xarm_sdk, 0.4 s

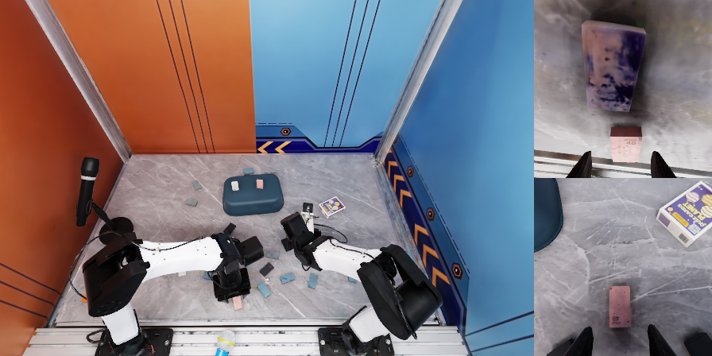R 321 -188 57, 69 -11 -71, -15 -99 0, 43. L 120 35 27, -20 -5 -98, 25 -97 0, 46. Camera -126 -65 872, 65 0 -76, 0 -100 -1
right.set_servo_cartesian([321.1, -188.0, 56.7, 179.8, -44.5, -8.7])
right.set_gripper_position(394)
left.set_servo_cartesian([119.7, 35.0, 27.4, -179.8, 11.8, 14.7])
left.set_gripper_position(415)

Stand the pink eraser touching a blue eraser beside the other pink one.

right.set_servo_cartesian([321.3, -187.9, 57.0, 179.8, -44.5, -8.8])
left.set_servo_cartesian([121.5, 32.1, 12.5, -180.1, 11.7, 14.5])
left.set_gripper_position(412)
